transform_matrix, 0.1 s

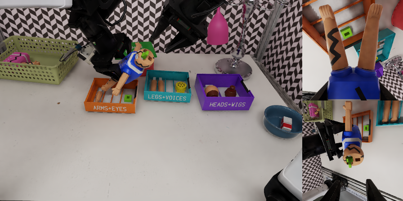R 296 -72 267, 22 56 -80, -7 -81 -58, 40. L 371 23 146, 17 -43 -89, 88 -34 34, 60. Camera -157 -24 480, 76 -5 -65, -4 -100 3
right matrix: 0.973 -0.072 0.218 0.296 -0.185 -0.808 0.559 -0.072 0.136 -0.585 -0.800 0.267; gripper: 0.040
left matrix: 0.448 0.877 0.174 0.371 0.835 -0.342 -0.430 0.023 -0.318 0.338 -0.886 0.146; gripper: 0.060

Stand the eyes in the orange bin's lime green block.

right matrix: 0.971 -0.063 0.229 0.302 -0.187 -0.796 0.576 -0.069 0.146 -0.603 -0.785 0.274; gripper: 0.041
left matrix: 0.448 0.877 0.173 0.371 0.836 -0.342 -0.430 0.023 -0.318 0.338 -0.886 0.146; gripper: 0.019
